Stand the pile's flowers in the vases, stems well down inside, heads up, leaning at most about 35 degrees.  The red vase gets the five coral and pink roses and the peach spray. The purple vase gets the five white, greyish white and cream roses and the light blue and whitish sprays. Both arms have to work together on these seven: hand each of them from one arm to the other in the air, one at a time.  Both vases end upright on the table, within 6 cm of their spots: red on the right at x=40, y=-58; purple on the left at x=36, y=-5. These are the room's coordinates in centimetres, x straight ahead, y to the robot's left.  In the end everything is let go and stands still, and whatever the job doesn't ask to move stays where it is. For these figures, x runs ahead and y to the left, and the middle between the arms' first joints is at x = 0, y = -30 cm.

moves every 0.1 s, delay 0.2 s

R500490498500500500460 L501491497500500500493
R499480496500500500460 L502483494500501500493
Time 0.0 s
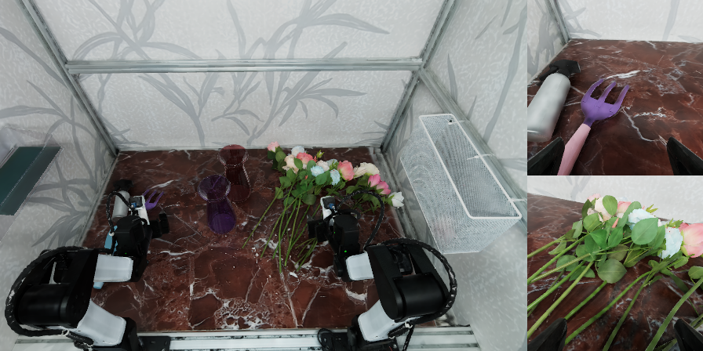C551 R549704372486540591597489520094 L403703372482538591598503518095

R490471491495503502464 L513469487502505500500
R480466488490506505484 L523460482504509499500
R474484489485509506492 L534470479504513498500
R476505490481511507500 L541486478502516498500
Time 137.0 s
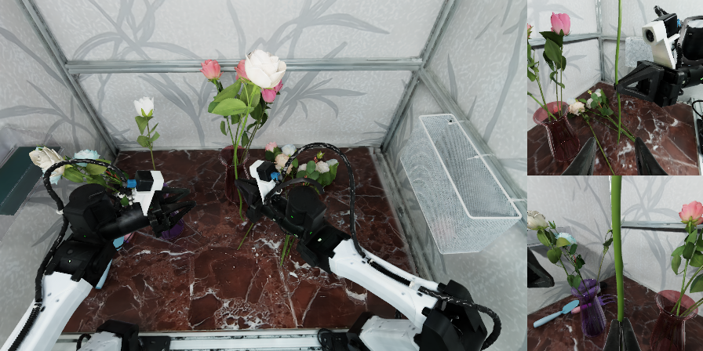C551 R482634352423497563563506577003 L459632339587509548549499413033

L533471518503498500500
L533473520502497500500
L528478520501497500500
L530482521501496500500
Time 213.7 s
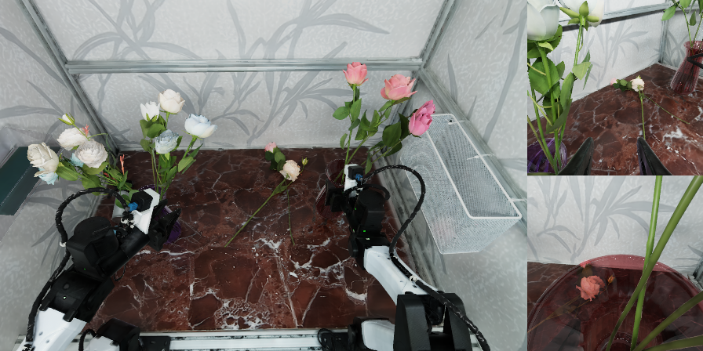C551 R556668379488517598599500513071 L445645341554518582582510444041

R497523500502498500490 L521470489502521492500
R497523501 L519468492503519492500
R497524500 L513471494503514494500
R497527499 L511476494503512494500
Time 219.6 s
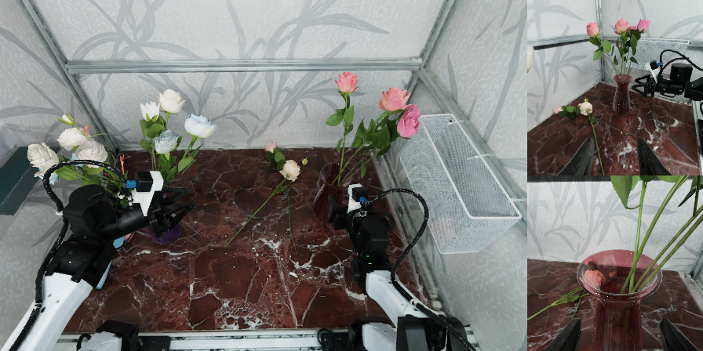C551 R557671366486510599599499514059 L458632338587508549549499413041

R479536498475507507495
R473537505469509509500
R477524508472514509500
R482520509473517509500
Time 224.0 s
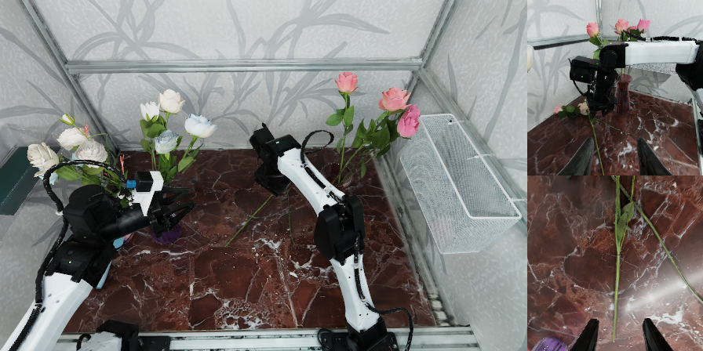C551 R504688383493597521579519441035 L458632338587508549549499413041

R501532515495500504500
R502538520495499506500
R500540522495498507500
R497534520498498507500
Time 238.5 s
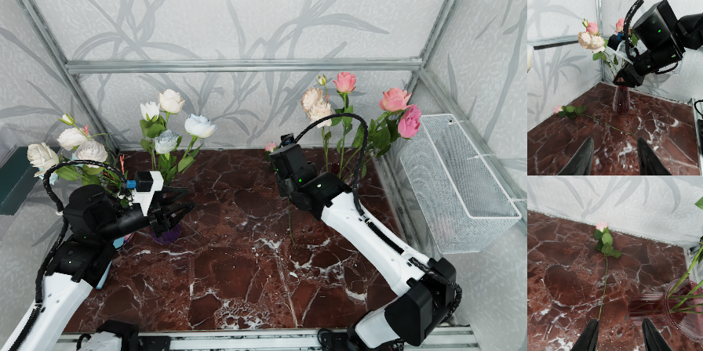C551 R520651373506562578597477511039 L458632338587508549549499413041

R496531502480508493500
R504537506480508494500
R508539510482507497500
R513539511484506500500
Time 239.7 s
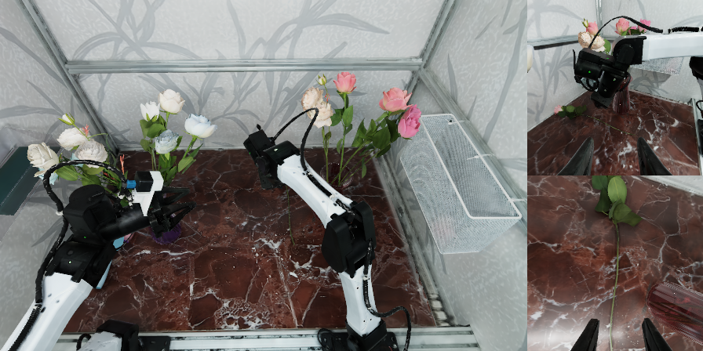C551 R514680387519586547596474509039 L458632338587508549549499413041

R505515507493502503500
R507514506493502502500
R506512505494501502500
R505508501494501501500
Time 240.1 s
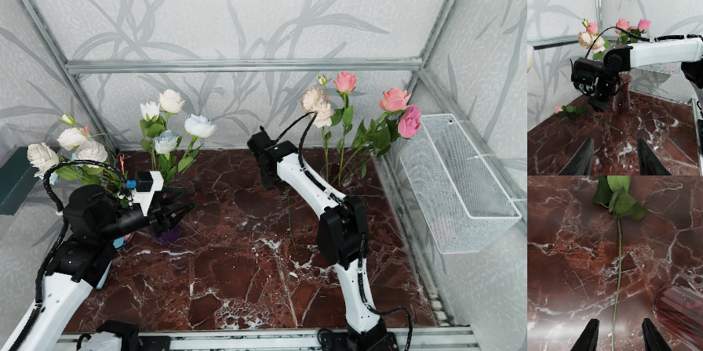C551 R515687391518589542597476509039 L458632338587508549549499413041

R505505500495500501500
R505505500495501501500
R507507499494501500500
R507508500494501500500
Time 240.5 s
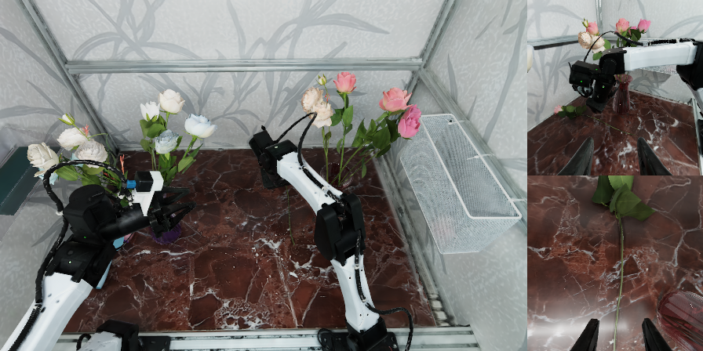C551 R515690393517590540597477509039 L458632338587508549549499413041

R507509500494501500500
R507506497494501500500
R507503496495501500500
R506500495496501500500
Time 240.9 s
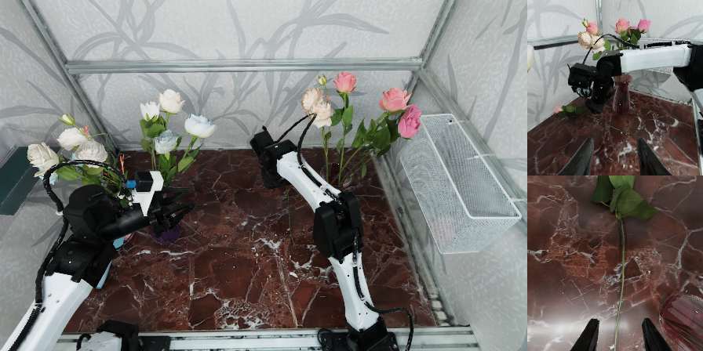C551 R515693395517591538597478509039 L458632338587508549549499413041

R506499495496501500500
R506499495496501500500
R506499495496501500500
R506500495496501499500
R504502496497500499500
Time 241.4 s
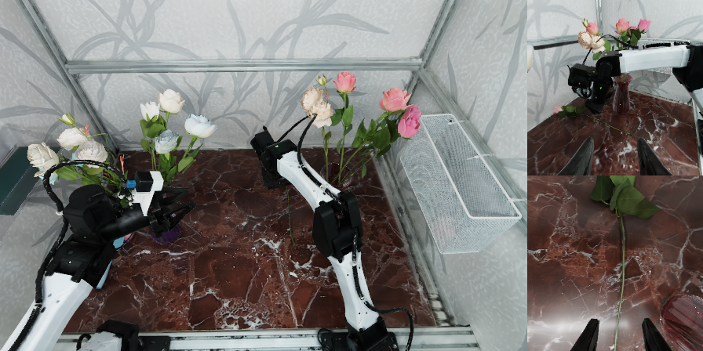C551 R515693395517591537597479509039 L458632338587508549549499413041

R502503497
R501502498
hold
hold
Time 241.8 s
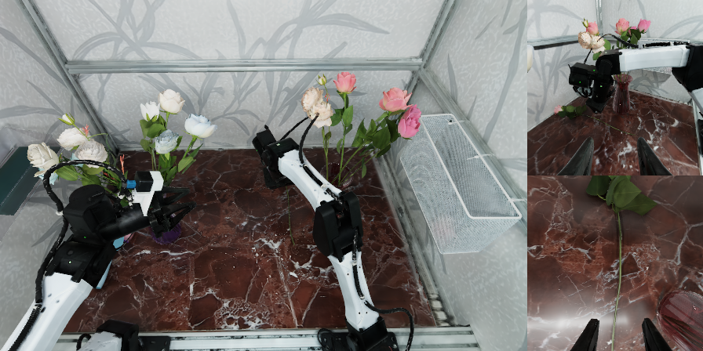C551 R517692394517592535597478509039 L458632338587508549549499413041

hold
R501506504500500501482
R503510509500500502482
R505519518500500503490
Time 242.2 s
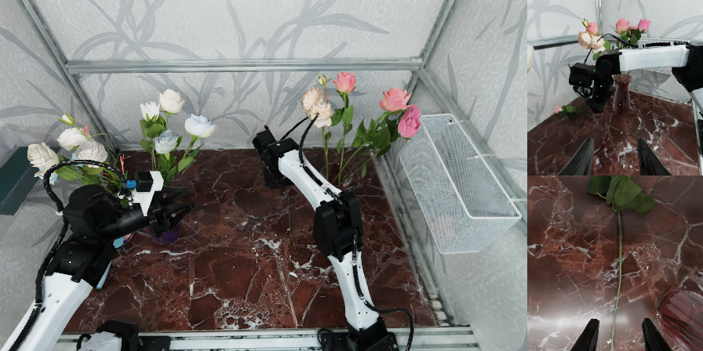C551 R517692394517592534597478509036 L458632338587508549549499413041

R506526525500500505500
R505529530501500506500
R502527534503499508500
R498520532504499507500
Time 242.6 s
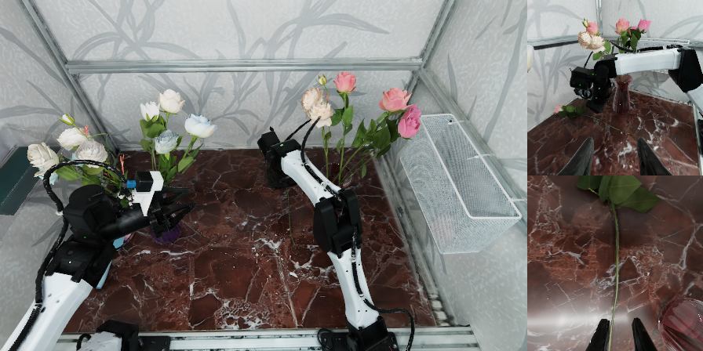C551 R520700397516594531598480509022 L458632338587508549549499413041

R496516528505498506500
R494513522505498505500
R494512517505498504500
R495512515504499503500
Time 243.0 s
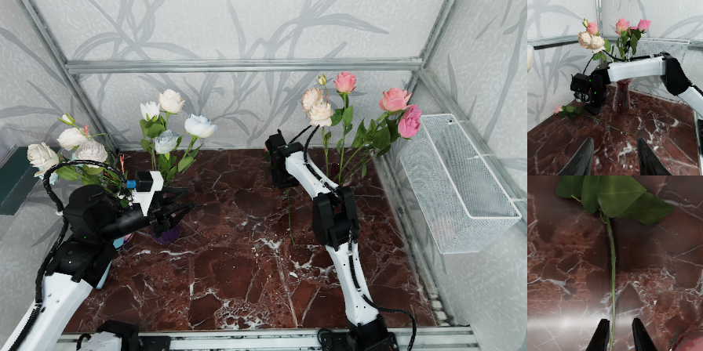C551 R522709404512595530598485508022 L458632338587508549549499413041

R497515514503500502500
R499519512
R499519512
R498514514504500501500
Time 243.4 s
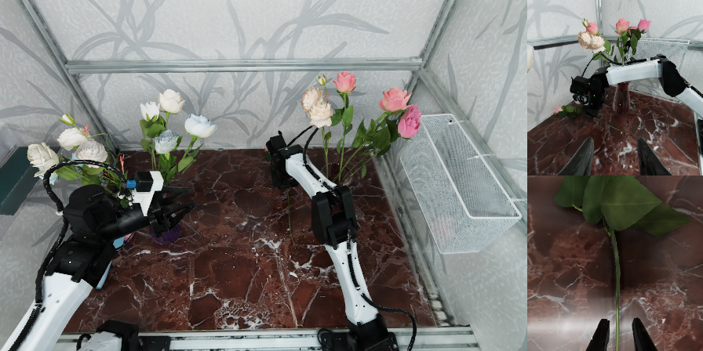C551 R522714407510595531599486509022 L458632338587508549549499413041

R498512515504499502500
R498511513504499501500
R499514512503500501500
R499514509
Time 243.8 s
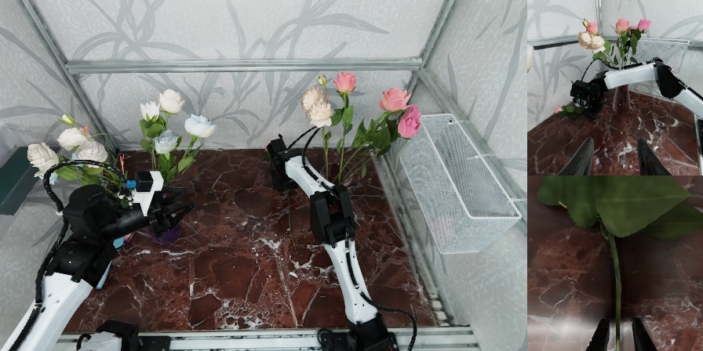C551 R522718409510594532599486509022 L458632338587508549549499413041

R499514506
R500514504
R500514503
R500514503
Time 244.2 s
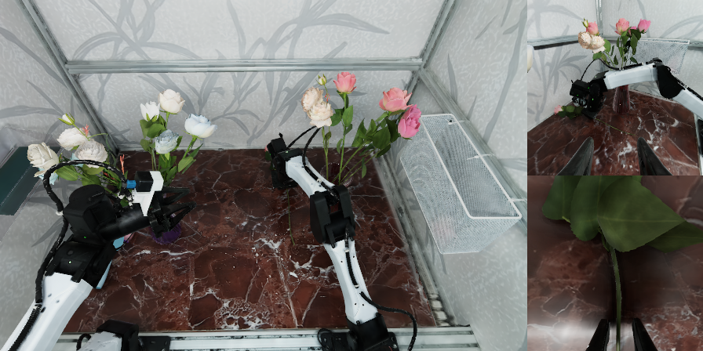C551 R522718411509594534599487509022 L458632338587508549549499413041

R500514502
R500514502499500500478
R501514500499500500478
R503513497497500499492
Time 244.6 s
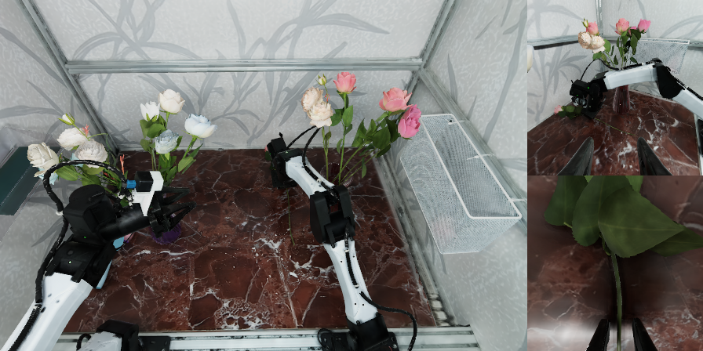C551 R521718413508593536599488509008 L458632338587508549549499413041

R504512495497500498500
R504512495497500498500
R504512494497500498500
R500503494499499498499
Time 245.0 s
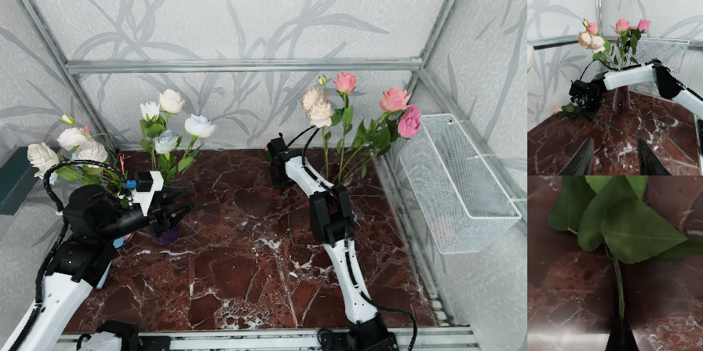C551 R520719413508593536599488509001 L458632338587508549549499413041

R497495493501497498499
R492479483504495498500
R487463473508492497500
R486446460511491496499
R480429453515489497499
R481431470515491499499
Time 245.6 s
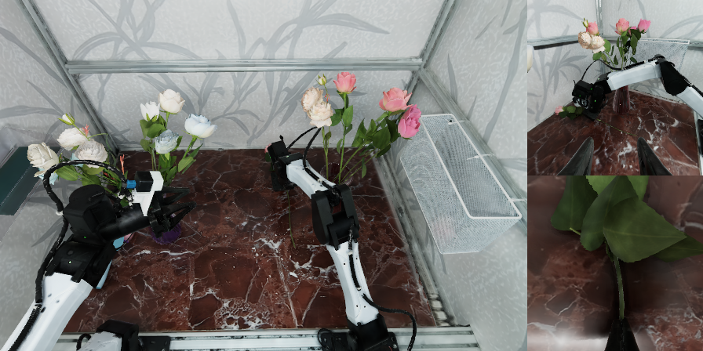C551 R521718408508592539598486512001 L458632338587508549549499413041

R480415482522492503499
R486425500521496505499
R488419488522495506499
R490429495519497505499
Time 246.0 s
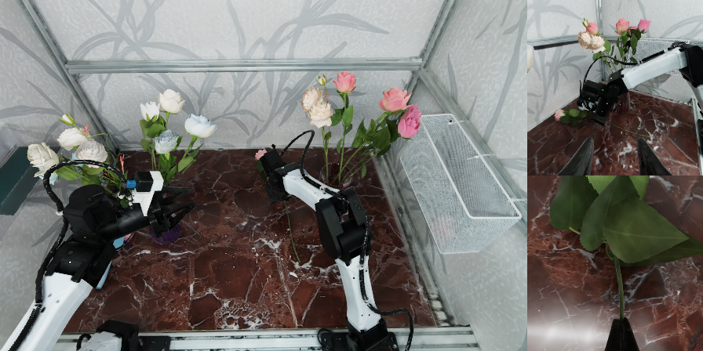C551 R517708394507589544596482521001 L458632338587508549549499413041

R486418490523495509499
R486427498521496509499
R486416494524495512499
R487426499521496510499
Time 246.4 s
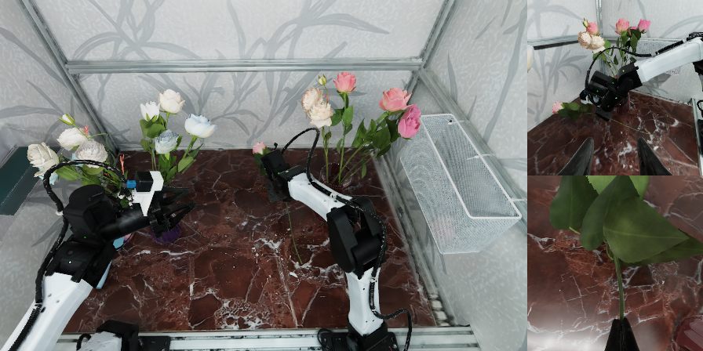C551 R515698390502584554596483522001 L458632338587508549549499413041

R485416494524495513499
R486428496520496512499
R485418492523494514499
R486428495520495513499
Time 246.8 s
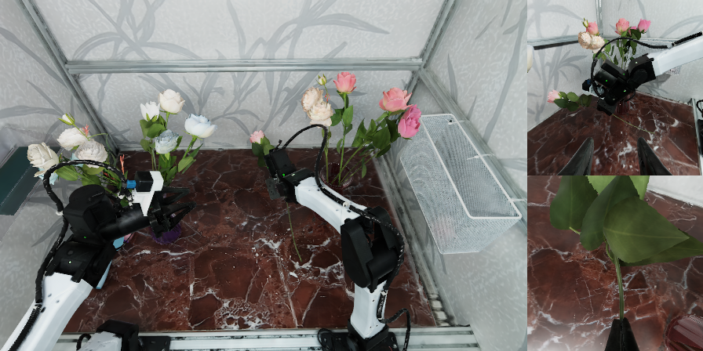C551 R514688390497578563596486523001 L458632338587508549549499413041

R485416490523494515499
R486426492520495513499
R485415487524494514499
R487426489521495512499
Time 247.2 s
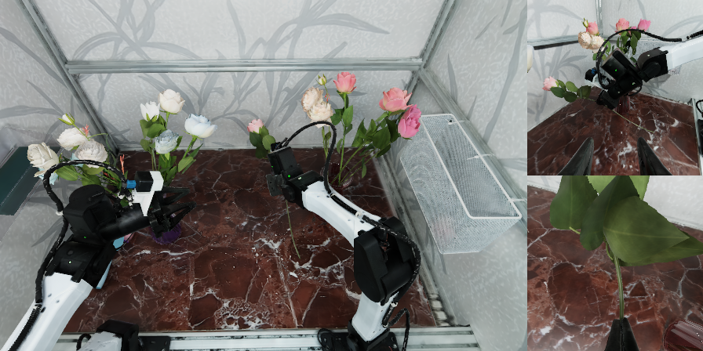C551 R512678389489569571597490524001 L458632338587508549549499413041

R488416484525495514499
R491426487521496512499
R491414482525495513499
R493424486522496511499
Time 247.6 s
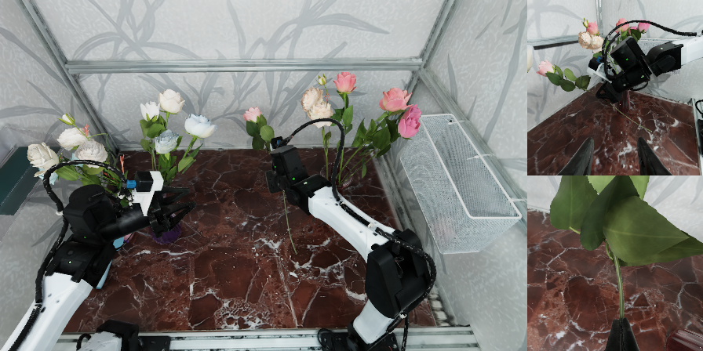C551 R510667387483559579596494526001 L458632338587508549549499413041

R494413480526496512499
R496424483522497511499
R497413478527498512499
R499424481523499510499
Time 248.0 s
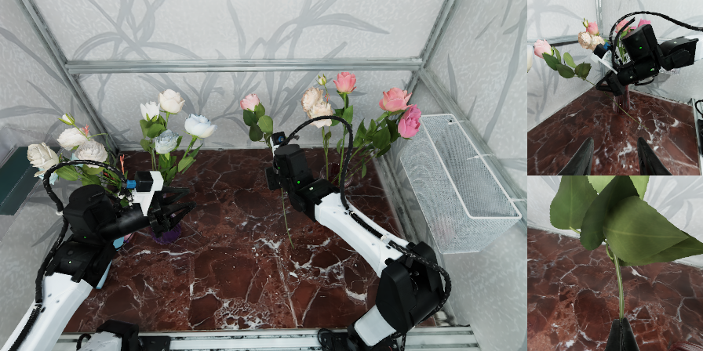C551 R508654384476546585596496529001 L458632338587508549549499413041

R501414475527500511499
R503424479523500509499
R506414473527500510499
R507425477523501509499
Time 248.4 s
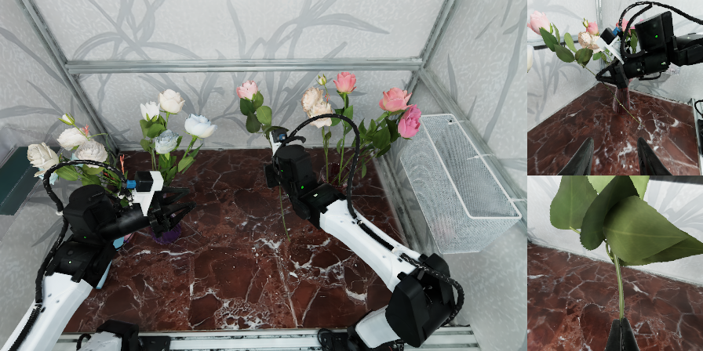C551 R506643381473533591595496530001 L458632338587508549549499413041

R509414471528501510499
R509426475523501510499
R512415469527501510499
R512426473523501510499
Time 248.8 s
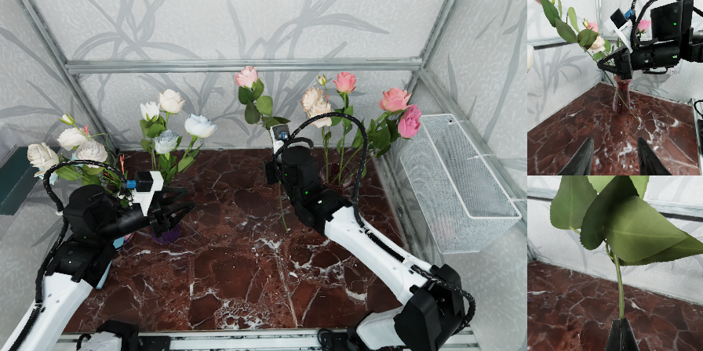C551 R506634379473520594596494529001 L458632338587508549549499413041

R523417468527502510499
R522428471522502510499
R532418466526503510499
R527428470522502510499
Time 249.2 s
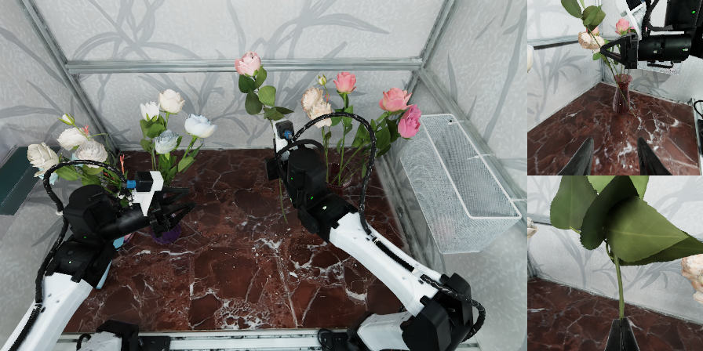C551 R507623376473506596596492527001 L458632338587508549549499413041

R543428469523503509499
R538440473518502508499
R551437471519503508499
R535444470517500508499
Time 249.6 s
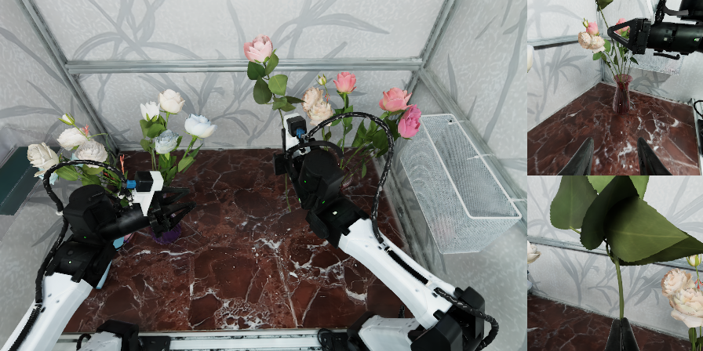C551 R513612374476492597597491523001 L458632338587508549549499413041

R539448470516499507499
R541451470515499506499
R546453471515499506499
R536456470514498506499
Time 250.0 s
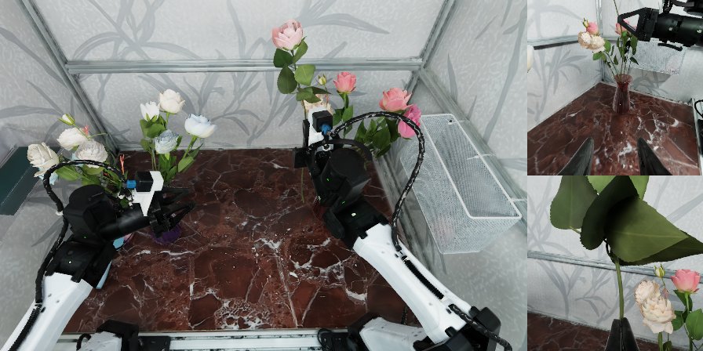C551 R525605373481484597598492518001 L458632338587508549549499413041

R528459469513496505499
R522462470512496505499
R523463471511496505499
R520464470511497505499
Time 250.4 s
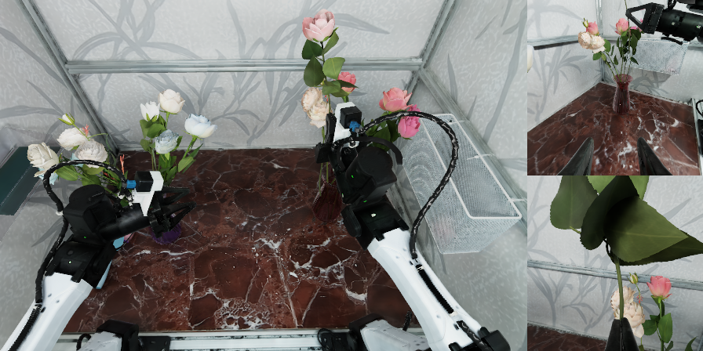C551 R538601373484479597599492515001 L458632338587508549549499413041

R515465469511496505499
R509466469511496504499
R508467469510496504499
R508467470510497504499
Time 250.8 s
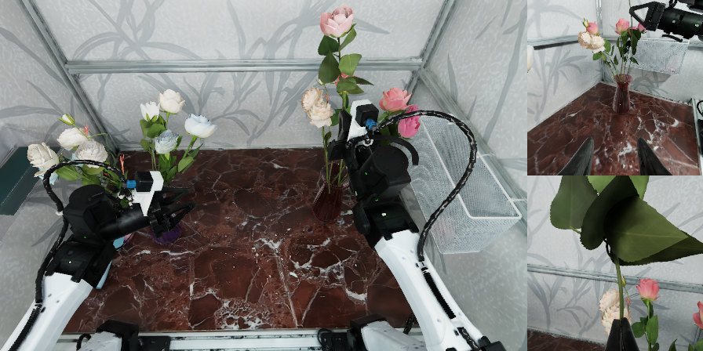C551 R543599373485477596599493513001 L458632338587508549549499413041

R510467470510497504499
R511467469511497504499
R510466469511497504499
R507466468511497504499
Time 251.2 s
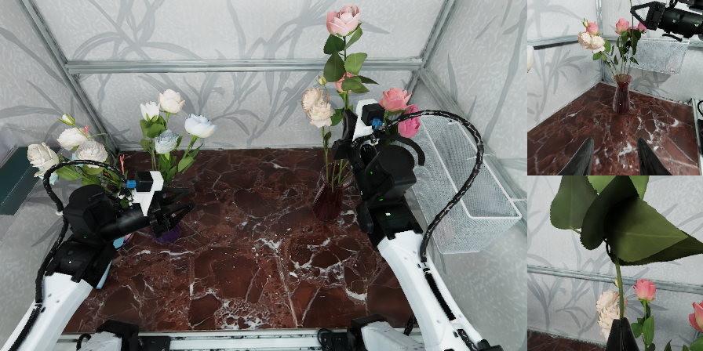C551 R546598373485477596599493514001 L458632338587508549549499413041

R503467469510497504499
R501468469510497504499
R501468469510498503499
R501468469510498503499
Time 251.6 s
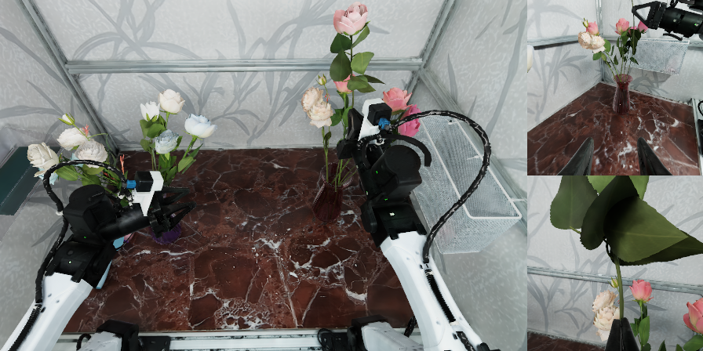C551 R548598373485476596599494514001 L458632338587508549549499413041

R501468469510498503499
R501470472510498503499
R500477479507498502499
R500487489504499501499
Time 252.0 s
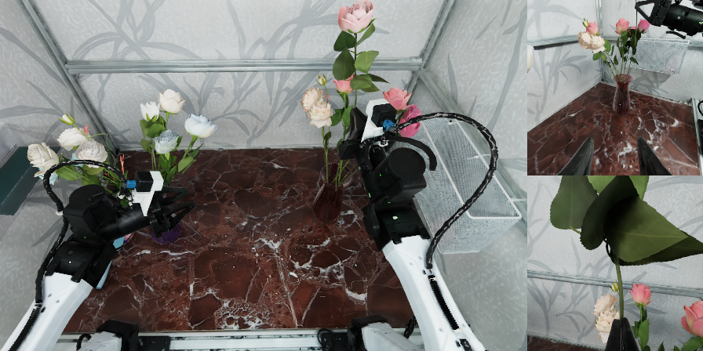C551 R548593368485471595599495514001 L458632338587508549549499413041

R499494497
R500496500
R500497500
R500497500
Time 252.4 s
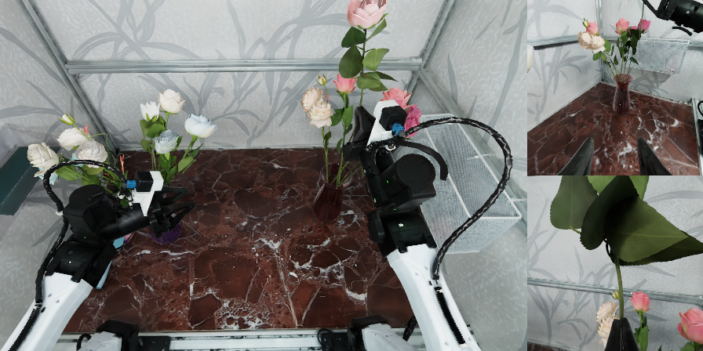C551 R548591365484468594599495515001 L458632338587508549549499413041

hold
hold
hold
hold
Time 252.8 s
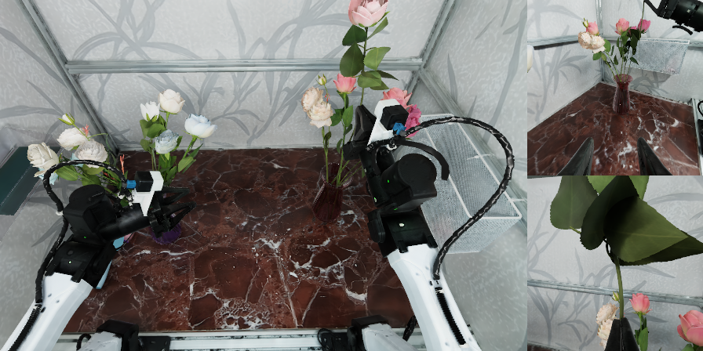C551 R548590365484468593599495515001 L458632338587508549549499413041

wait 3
R502501507501501500499
R505503514502502500499
R509504525503503501499
R512504531504505501499
R515506534505506502499
R516506533506506502499
